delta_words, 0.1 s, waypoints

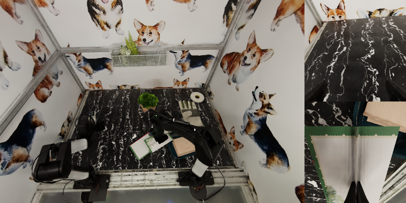R 38 776 330, 4 100 -1, 52 -3 -85, 2. L -407 799 488, -7 45 89, 100 8 4, 93. Camera 884, -1 77 64, 100 1 0

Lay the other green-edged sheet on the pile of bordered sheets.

R left 74 down 9 away 2 tipaway 1 tipleft 1 close 2 L right 0 tipaway 0
